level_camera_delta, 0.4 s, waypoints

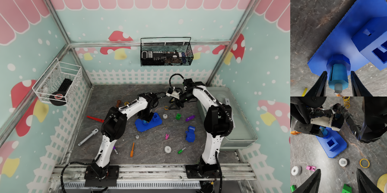R 182 729 510, -69 72 -2, 21 23 95, 63. L 4 828 441, -1 100 -2, 91 0 -43, 40. Camera 883, 0 78 63, 100 0 0

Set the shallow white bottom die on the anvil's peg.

R536433470511513489501 L510450489501500499501
